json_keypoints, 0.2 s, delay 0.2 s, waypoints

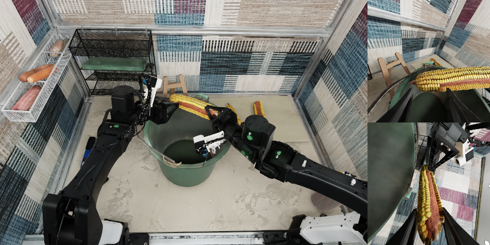R 311 -5 349, 82 56 -11, -6 27 96, 48. L 381 127 322, 62 -75 -24, -70 -66 27, 60. Camera -147 94 885, 62 -2 -79, -2 -100 1
{"right": {"points": [211.9, -72.2, 361.3, 312.8, -14.6, 316.2, 308.6, 3.9, 381.0]}, "left": {"points": [306.8, 217.6, 351.2, 352.8, 101.1, 333.4, 408.6, 153.9, 311.5]}}

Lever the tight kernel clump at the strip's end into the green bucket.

{"right": {"points": [211.4, -71.5, 361.3, 311.3, -8.5, 337.3, 310.1, -2.2, 359.9]}, "left": {"points": [315.7, 211.1, 346.5, 362.9, 94.8, 330.3, 418.9, 148.1, 309.2]}}
